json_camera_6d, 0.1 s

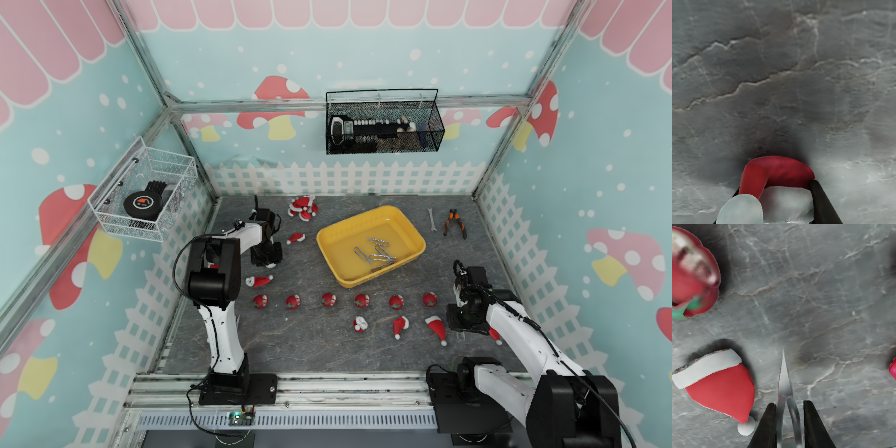R 364 296 826, 9 52 85, 99 4 -12, 16. L -236 139 1005, -2 51 86, 98 -15 11, 35. Camera 884, 0 -63 -78
{"right": {"position": [0.364, 0.296, 0.826], "rotation": [0.097, -0.855, 0.510, 0.992, 0.039, -0.123], "gripper": 0.016}, "left": {"position": [-0.236, 0.139, 1.005], "rotation": [-0.185, -0.848, 0.496, 0.982, -0.147, 0.114], "gripper": 0.035}}

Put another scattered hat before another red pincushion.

{"right": {"position": [0.363, 0.315, 0.841], "rotation": [-0.022, -0.863, 0.505, 0.999, -0.037, -0.019], "gripper": 0.012}, "left": {"position": [-0.236, 0.137, 0.999], "rotation": [-0.185, -0.844, 0.503, 0.982, -0.146, 0.116], "gripper": 0.026}}
